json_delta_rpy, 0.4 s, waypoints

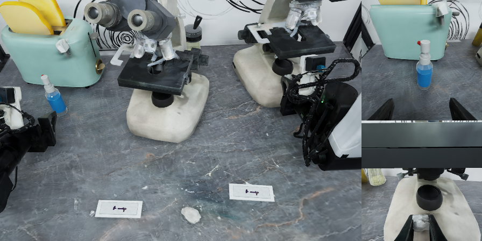R 478 -282 82, 99 15 -5, 15 -99 0, 23. L 393 327 76, 97 -7 -23, -7 -100 1, 72. Camera -59 3 553, 66 -1 -75, -4 -100 -2

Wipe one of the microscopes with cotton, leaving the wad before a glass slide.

{"right": {"position": {"x": 2.7, "y": -33.1, "z": -6.8}, "rotation": {"roll": 0.3, "pitch": 2.2, "yaw": 0.7}, "grip": 0.16}, "left": {"position": {"x": -0.2, "y": 0.0, "z": 0.0}, "rotation": {"roll": 0.0, "pitch": 0.1, "yaw": 0.0}}}
